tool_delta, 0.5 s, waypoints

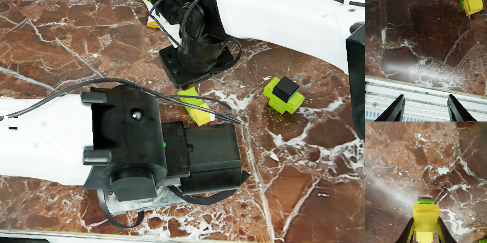R 12 650 430, -12 97 20, 88 1 48, 30. L -45 588 212, -1 97 26, 99 -3 15, 54. Camera 711, 0 88 47, 100 0 0

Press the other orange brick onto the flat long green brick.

R496500518499500500487 L500500500500500499499
